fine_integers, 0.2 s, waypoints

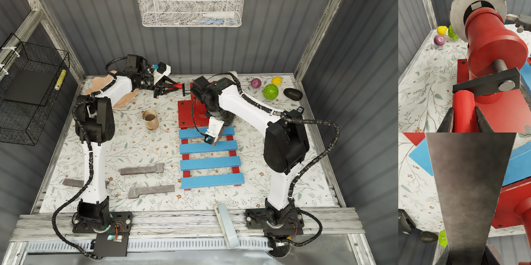R 341 -147 153, 33 -30 -90, 53 84 -8, 24. L 516 53 160, 8 -95 -29, -99 -5 -9, 22. Camera -177 -38 863, 54 -1 -84, -2 -100 -1
34089,-14688,15325,7322,26193,-2821,2431,51625,5338,15995,14434,-14597,11625,2228

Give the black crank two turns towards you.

34079,-14692,15324,7311,26206,-2847,0,52093,5119,21068,14217,-14885,11879,0
